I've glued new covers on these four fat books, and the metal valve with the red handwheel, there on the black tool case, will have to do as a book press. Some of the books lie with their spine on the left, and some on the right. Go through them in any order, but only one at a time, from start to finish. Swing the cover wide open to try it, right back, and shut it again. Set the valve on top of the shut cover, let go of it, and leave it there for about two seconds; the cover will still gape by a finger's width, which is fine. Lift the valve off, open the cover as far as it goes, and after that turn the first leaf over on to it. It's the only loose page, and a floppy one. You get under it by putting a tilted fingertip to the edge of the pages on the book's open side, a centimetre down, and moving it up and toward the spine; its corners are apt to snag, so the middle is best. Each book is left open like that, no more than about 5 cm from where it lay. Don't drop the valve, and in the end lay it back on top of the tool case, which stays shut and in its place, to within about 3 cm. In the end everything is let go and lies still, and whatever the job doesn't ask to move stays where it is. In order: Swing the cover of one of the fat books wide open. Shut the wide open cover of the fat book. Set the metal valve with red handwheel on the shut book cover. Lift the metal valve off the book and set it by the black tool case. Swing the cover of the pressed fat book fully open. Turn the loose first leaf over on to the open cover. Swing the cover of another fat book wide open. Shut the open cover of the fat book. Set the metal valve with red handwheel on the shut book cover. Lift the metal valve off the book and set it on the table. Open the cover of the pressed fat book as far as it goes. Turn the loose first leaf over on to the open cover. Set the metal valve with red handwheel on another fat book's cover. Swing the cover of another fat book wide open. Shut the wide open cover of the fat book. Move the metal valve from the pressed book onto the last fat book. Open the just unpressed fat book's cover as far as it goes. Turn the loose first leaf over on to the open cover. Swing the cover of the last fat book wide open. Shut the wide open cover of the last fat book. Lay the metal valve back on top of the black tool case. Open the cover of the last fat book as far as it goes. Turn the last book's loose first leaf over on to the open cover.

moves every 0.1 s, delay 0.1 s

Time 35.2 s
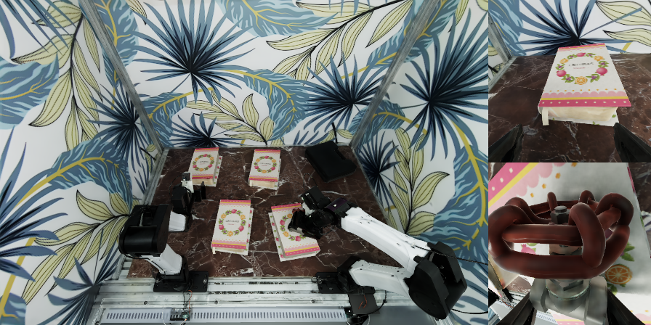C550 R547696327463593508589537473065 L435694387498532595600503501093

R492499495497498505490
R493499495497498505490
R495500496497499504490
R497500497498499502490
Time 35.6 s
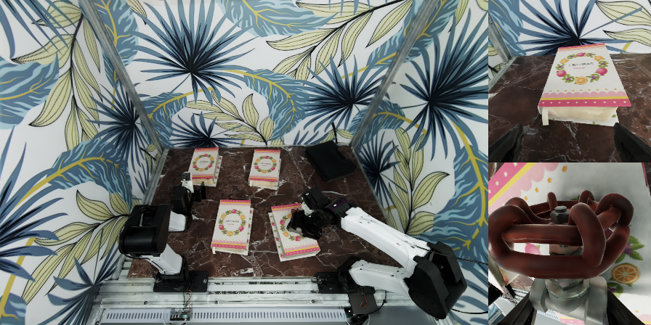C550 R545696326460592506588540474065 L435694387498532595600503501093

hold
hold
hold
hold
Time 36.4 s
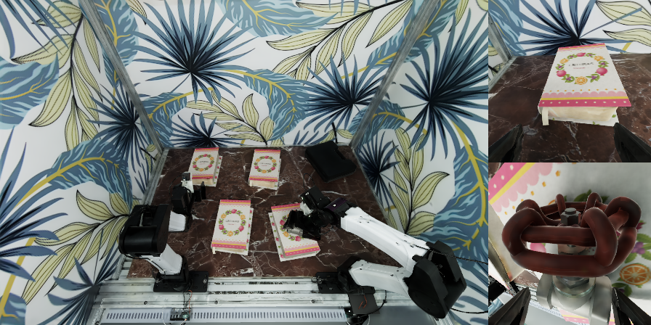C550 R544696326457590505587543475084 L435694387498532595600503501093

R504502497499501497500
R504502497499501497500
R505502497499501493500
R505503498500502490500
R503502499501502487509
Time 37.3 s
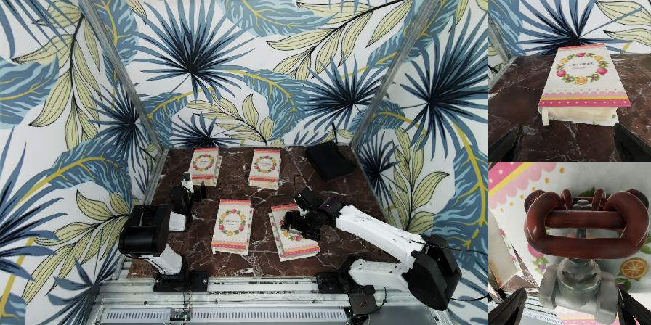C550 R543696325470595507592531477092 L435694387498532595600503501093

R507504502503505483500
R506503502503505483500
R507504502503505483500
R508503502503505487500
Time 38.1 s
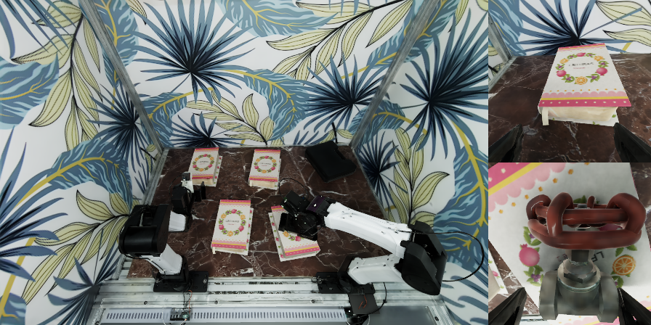C550 R544697326489599512596514475092 L435694387498532595600503501093

R504502500501502496500
R503501500500502497500
R502501500
hold
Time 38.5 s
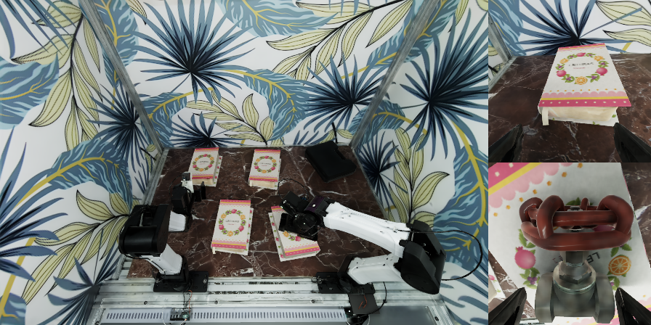C550 R544697326492599513596511474092 L435694387498532595600503501093

hold
hold
hold
hold
R500500500500499500460
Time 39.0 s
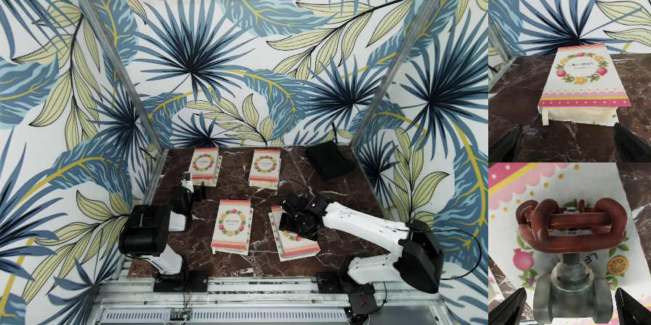C550 R545697326493599513596510473092 L435694386498532595600503501093

R500500500500499500460
R500500500500499500460
R499500500500500501460
R499500500500500501460
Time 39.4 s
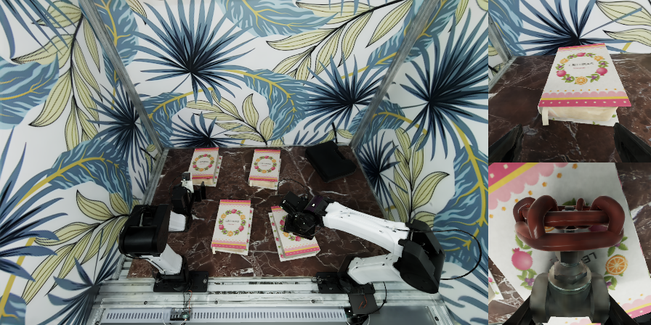C550 R545697326493599513596510473058 L435694386498532595600503501093

R499500500500500501460
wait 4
R500488499
R500477499
R502465508
R504458517502502501490
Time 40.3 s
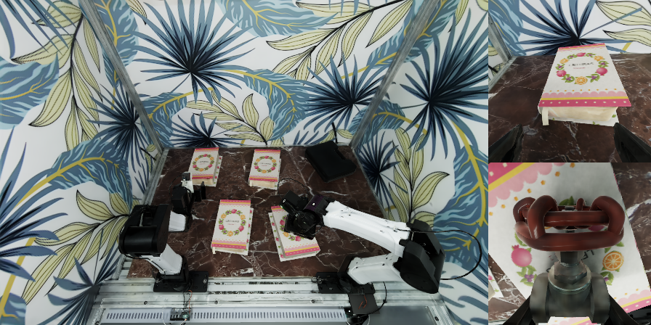C550 R545695326494599511596509473058 L435694386498532595600503501093

R508465530502503500490
R513477538502504498490
R516488541500504496490
R512492530500502497490
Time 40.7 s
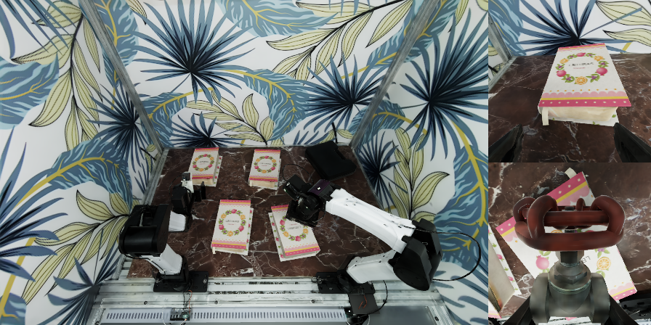C550 R547686335495599512594509467058 L435694386498532595600503501093

R509491533502501499490
R509491538503502499490
R510492546504503499490
R508493538504502499490
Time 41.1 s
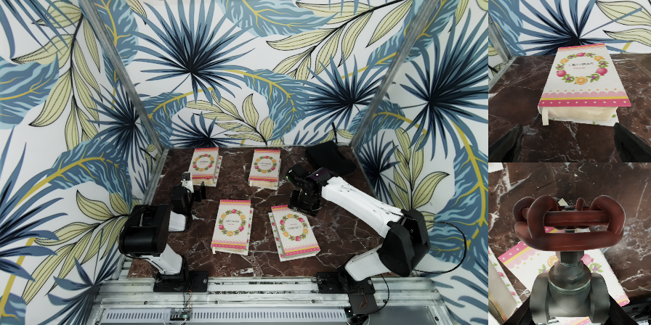C550 R551686345498600510592505462058 L435694386498532595600503501093

R508495538504502499490
R509496541505502499490
R511498548505504498490
R510497540505503499490
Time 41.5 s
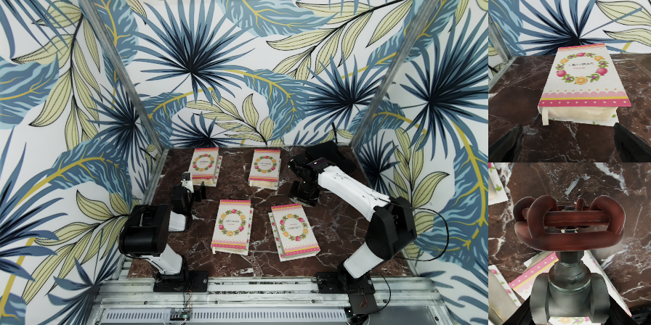C550 R554687355500600509591504458058 L435694386498532595600503501093

R509498540505503498490
R510499542505503498490
R512502549505504497490
R512501540505504497490
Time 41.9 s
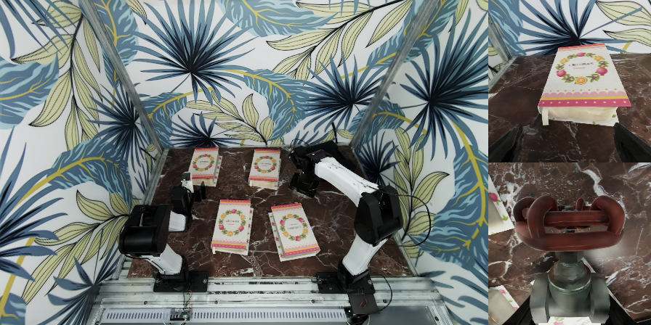C550 R556689367501600509589503454058 L435694386498532595600503501093

R512502540506504497490
R512502541506504497490
R513505547506505496490
R512503539505504497490
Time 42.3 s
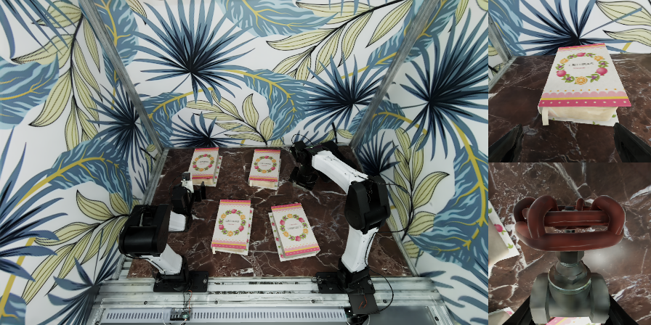C550 R559693378503599509586502449058 L435694386498532595600503501093

R514505538505504496490
R514505539505504496490
R512502535505504496490
R513509532505504496490
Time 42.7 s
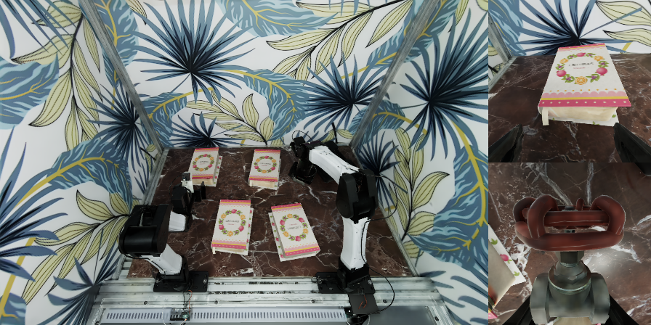C550 R561698388505599510584501445058 L435694386498532595600503501093

R512514527504503496490
R510509522505503497490
R508512517505502497490
R506510513506501498490
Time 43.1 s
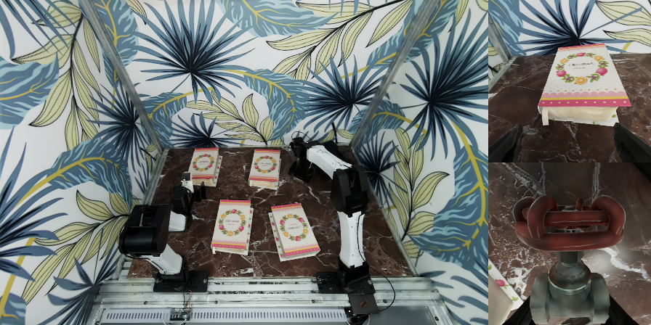C550 R563704393507599509582499443058 L435694386498532595600503501093

R505511510505501498490
R505514506504501497490
R505513506504501497490
R505512506504501497490
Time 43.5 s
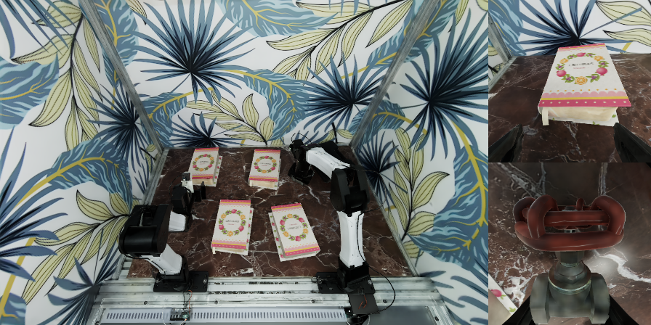C550 R563708394507599511582500443058 L435694386498532595600503501093

R505509507504501498490
R505508507504501498490
R505507506503501498490
R504508504503501498490
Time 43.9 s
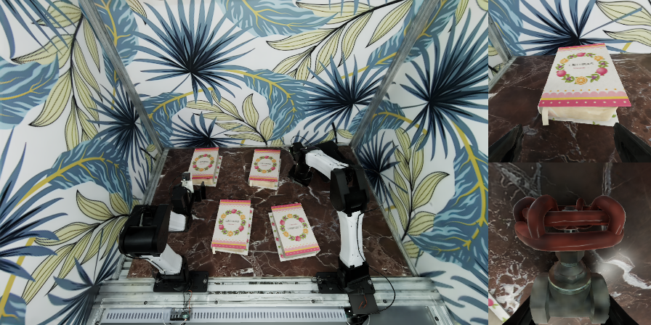C550 R563711394507599512582501443058 L435694386498532595600503501093

R504508504503501498490
R504505504502501497490
R504503504502501498490
R504502502
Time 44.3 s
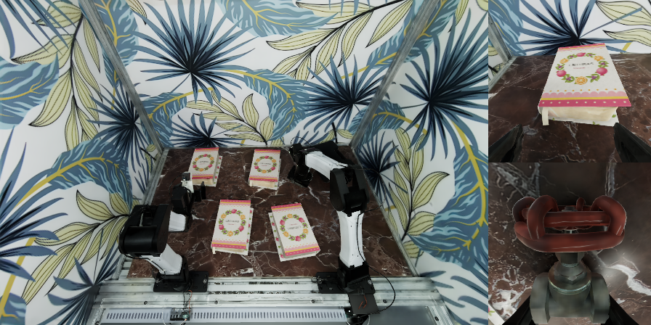C550 R563713394508599513582501443058 L435694386498532595600503501093

R505502503
R504502502
R504502502
R504502502
R503502501
R502501500
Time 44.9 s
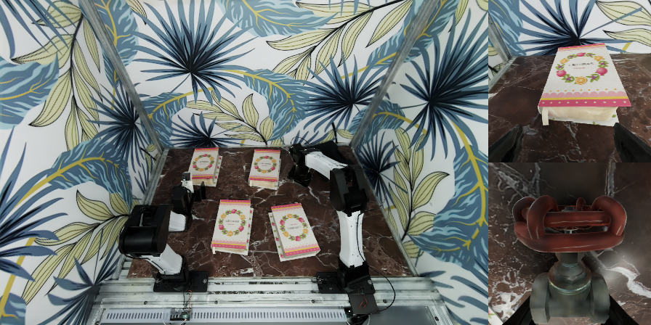C550 R564713395509599514582501443058 L435694386498532595600503501093

hold
hold
hold
R501501500500501499536
R501501500500501499536
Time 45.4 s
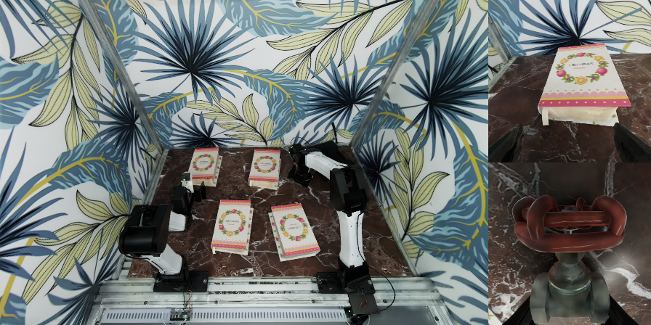C550 R564713395509599514582501443060 L435694386498532595600503501093

R500501499500500500530
R499501498
R499502497
R498501497
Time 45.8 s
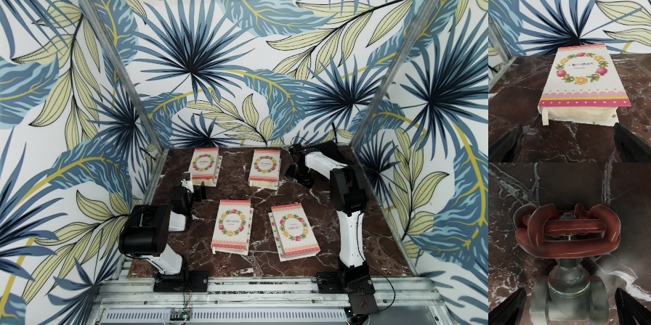C550 R565713396510598515582500442092 L435694386498532595600503501093

R498501497
R497489496
R496477495
R495457494
R494437496
R495443499503501502500
R495458497
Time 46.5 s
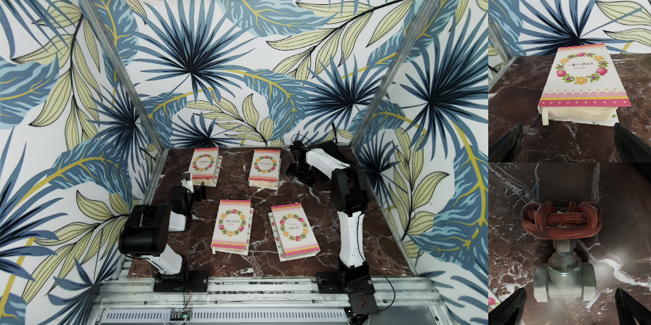C550 R565706395511599513582499442092 L435694386498532595600503501093

R496479493
R496490493
R495490497
R495490499
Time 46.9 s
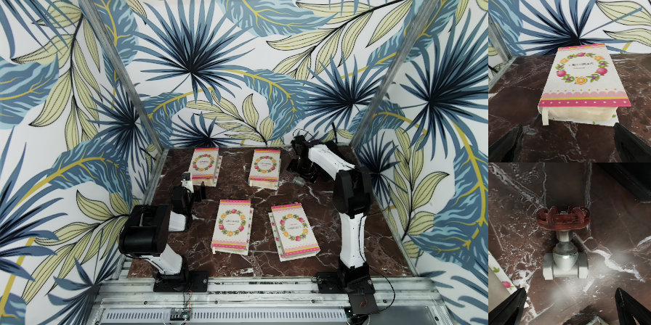C550 R565700394510599514581499441092 L435694386498532595600503501093

R495490501
R497490502
R499492503
R500494502
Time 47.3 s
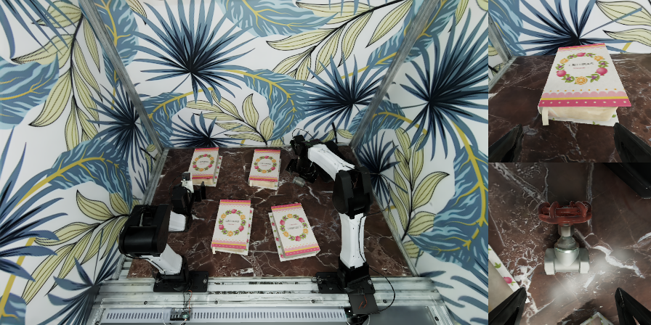C550 R564699393510599513581500442092 L435694386498532595600503501093

R500496502
hold
hold
hold
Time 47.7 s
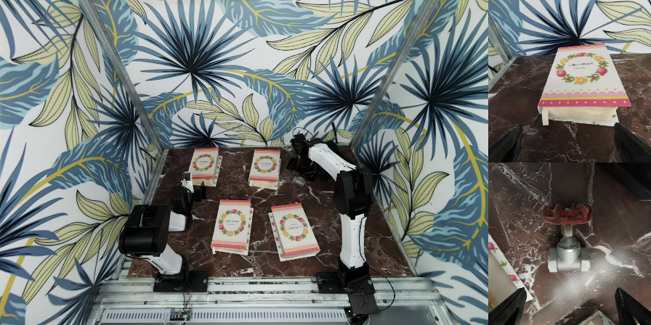C550 R564697394509598515581501442092 L435694386498532595600503501093

hold
R493498488501495496500
R485495476503491492500
R481493469505488490500
R479492468506487488495
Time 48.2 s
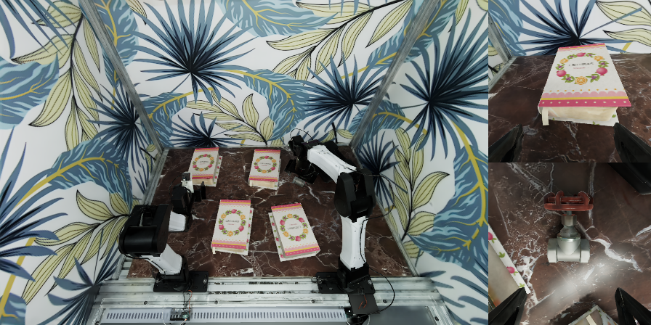C550 R560696389511598516584499446092 L435694386498532595600503501093

R483493471508487487495
R486496474507488486500
R485496472507488485489
R484495472508488485489
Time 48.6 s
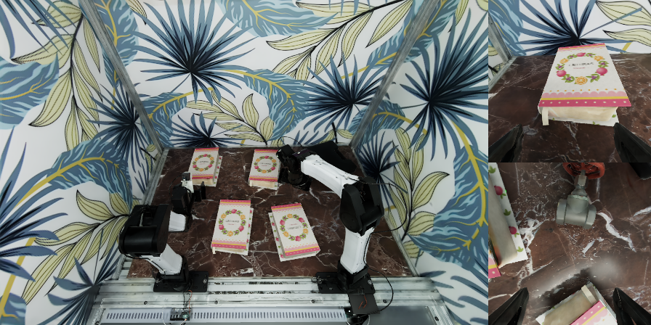C550 R552692377517596524591494460085 L435694386498532595600503501093

R486495471508489485494
R486495470508490485489
R487495471508490485489
R489496472508491485494
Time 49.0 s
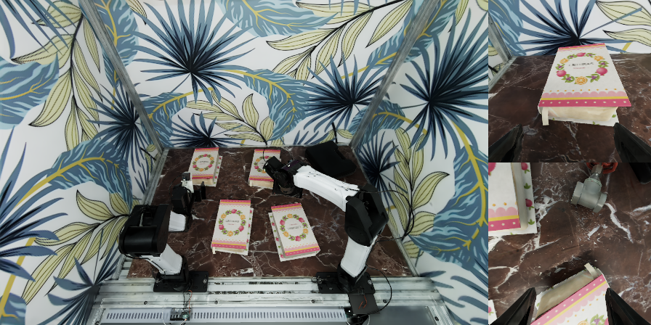C550 R543689367522591534595486474070 L435694386498532595600503501093

R490497470508490484489
R491497468508490483489
R493498471508491484494
R494499470508490483490
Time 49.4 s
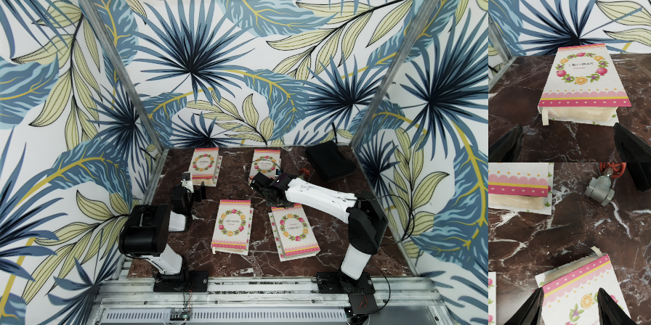C550 R535687356526586544597478486056 L435694386498532595600503501093

R495500469509490482490
R498500474509491483495
R498502472509490482490
R500505471510489480490
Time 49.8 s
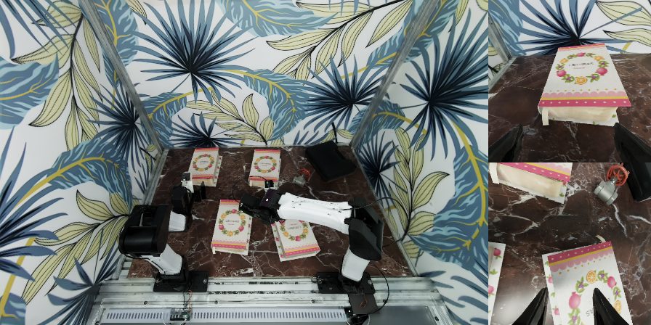C550 R528685345528580554595469497044 L435694386498532595600503501093

R503507477508491482494
R504513475509489480495
R505516475510488478495
R507520473512487476500
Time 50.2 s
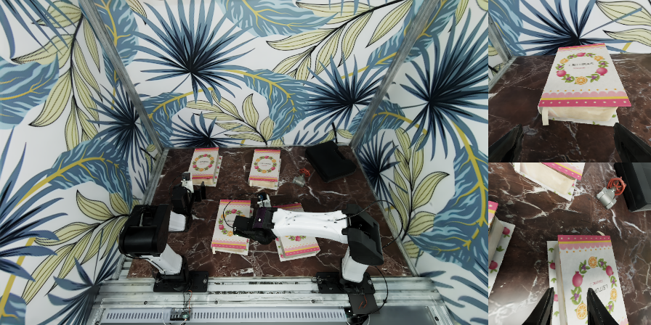C550 R525686335528573563591459506034 L435694386498532595600503501093

R507521473511486477500
R511518481511489480500
R513515489510491483500
R513513494509492485500
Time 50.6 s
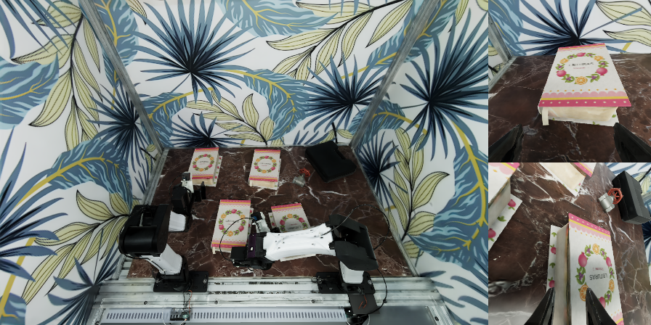C550 R525691325529563572582445515032 L435694386498532595600503501093

R513512496508493486500
R511511497507494487500
R509510498507495488500
R510510498506495489500
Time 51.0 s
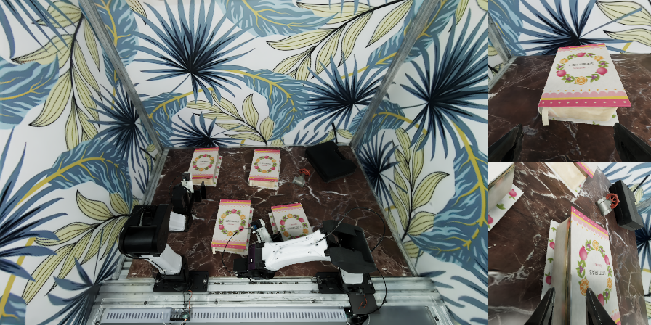C550 R526694322529558576577439518032 L435694386498532595600503501093

R511510498506495489500
R511510498506494489500
R508509499506495490500
R507507501505497491500
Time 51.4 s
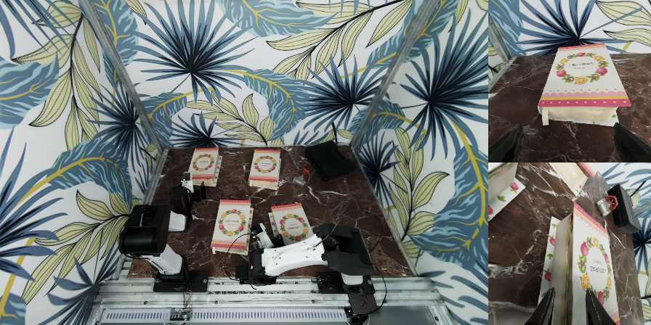C550 R527696320528555578574436519032 L435694386498532595600503501093

R507506503505498492500
R507504504504498492500
R507504504504498492500
R507504504504498492500
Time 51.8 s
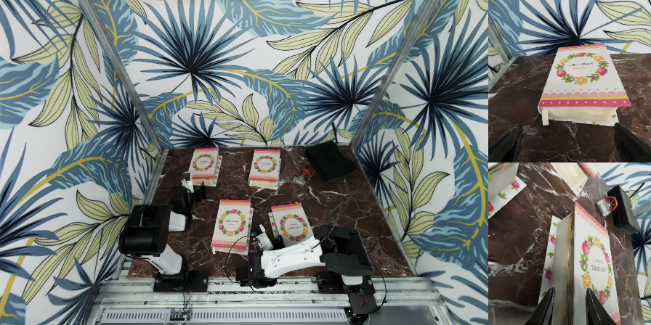C550 R527696320528554579573435519032 L435694386498532595600503501093

R507504503503498493500
R506501502502499495500
R503499501501499497500
R502498501
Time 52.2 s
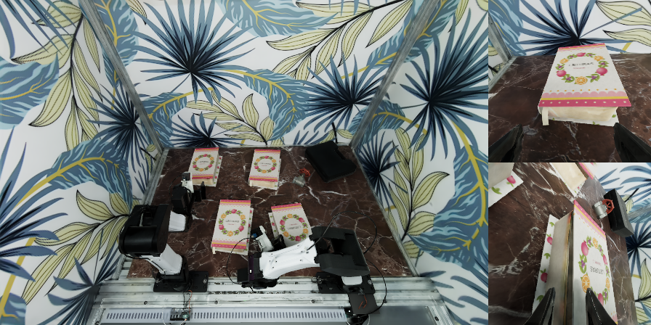C550 R529697321530551581570430518032 L435694386498532595600503501093

hold
hold
hold
hold
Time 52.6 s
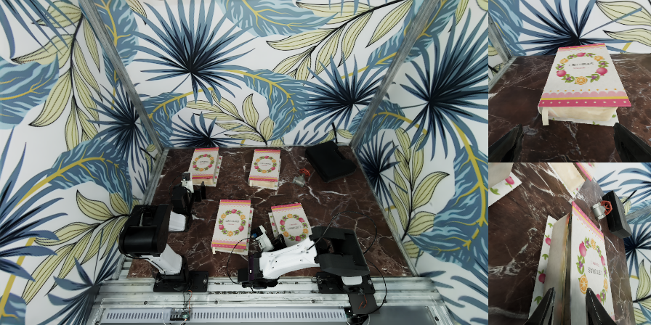C550 R529697321530550581569430518032 L435694386498532595600503501093

R504501504500502498500
R508501508499504497500
R511501511499505496500
R513500513499506496500
R513499513498506496500
R512498512498505495500
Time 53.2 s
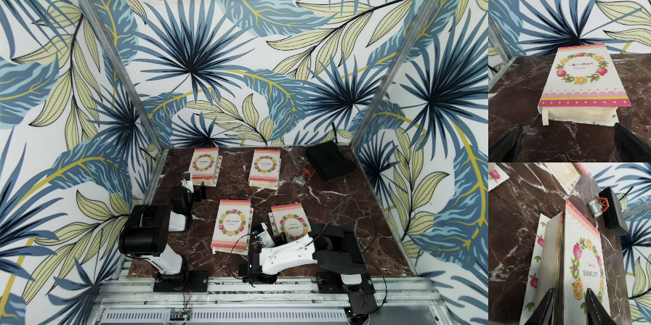C550 R532697324535549580568428515032 L435694386498532595600503501093

R512490510497505497500
R513483508496505499500
R518474506491508506500
R523466505487510512500
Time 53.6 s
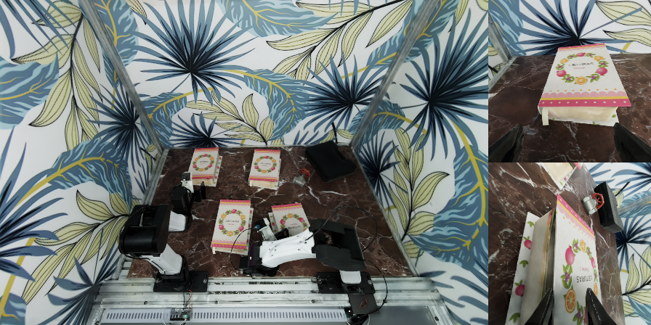C550 R535696327540549577566426513032 L435694386498532595600503501093

R525465503482512516500
R525470501480511517500
R524477499478509516500
R522480498477508518500
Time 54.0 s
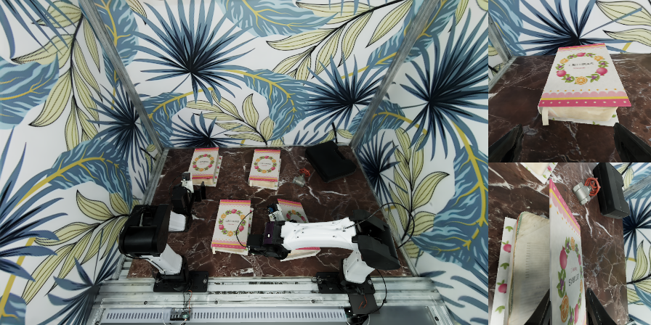C550 R543685330540565565579440512032 L435694386498532595600503501093

R522482498477506519500
R521483498478504521500
R519485498479501521500
R517487498481499521500
